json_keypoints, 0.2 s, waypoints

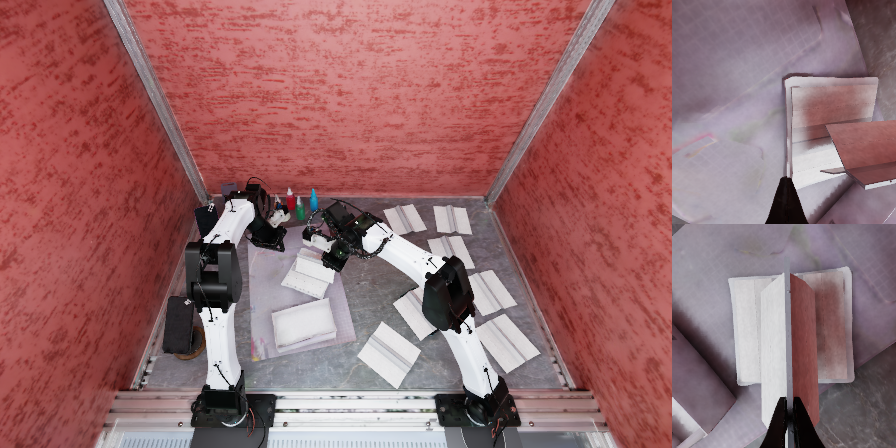R 372 78 101, 12 39 -91, 91 -41 -6, 3. L 437 226 86, 4 -39 -92, -36 -87 35, 0. Camera -118 62 891, 63 -1 -77, 0 -100 1
{"right": {"points": [357.8, 30.4, 210.5, 361.7, 82.2, 101.7, 382.2, 73.0, 100.3]}, "left": {"points": [431.9, 272.3, 196.5, 433.1, 217.4, 89.3, 440.4, 234.7, 82.4]}}

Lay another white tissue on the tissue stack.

{"right": {"points": [361.6, 40.2, 224.9, 372.1, 99.1, 120.3, 390.5, 91.2, 119.7]}, "left": {"points": [432.1, 272.3, 196.7, 433.3, 217.4, 89.5, 440.6, 234.7, 82.6]}}
